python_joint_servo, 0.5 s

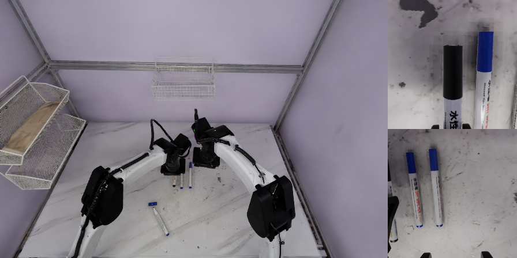R joints 26 114 107 -69 -1 30, 391 -106 145, 20 12 -97, -5 -99 -13, 36. L joints -37 134 116 -61 -5 -35, 412 13 46, 20 -4 -98, -3 -100 4, 12. Camera -43 -49 823, 68 -3 -73, -1 -100 2
right.servo_j([0.457, 1.988, 1.865, -1.200, -0.010, 0.524])
right.gripper.move(0.036)
left.servo_j([-0.647, 2.335, 2.030, -1.070, -0.096, -0.619])
left.gripper.move(0.012)

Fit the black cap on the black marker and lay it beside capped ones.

right.servo_j([0.438, 2.064, 1.914, -1.322, 0.002, 0.448])
left.servo_j([-0.649, 2.364, 1.974, -0.975, -0.164, -0.637])
left.gripper.move(0.000)
